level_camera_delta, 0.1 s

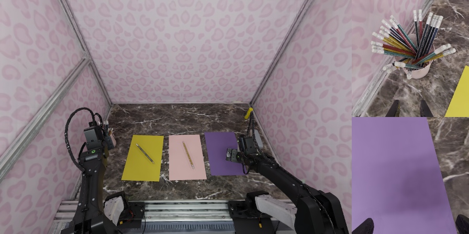R 357 782 374, 10 86 50, 98 0 -18, 88. L -372 655 383, -41 67 62, 87 9 48, 23. Camera 847, 1 76 65, 100 -1 0

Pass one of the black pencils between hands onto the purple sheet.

R500500500500500500499 L499496503502500501501
